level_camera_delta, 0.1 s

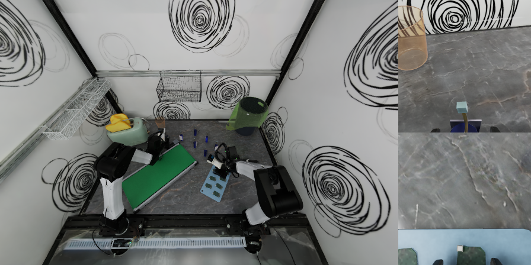R 105 778 343, -48 85 24, 48 2 88, 38. L -242 742 577, 12 36 92, 99 1 -14, 40. Camera 801, 0 77 64, 100 0 0

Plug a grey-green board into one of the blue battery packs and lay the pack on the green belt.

R510509497500503498499 L499502502500500500499
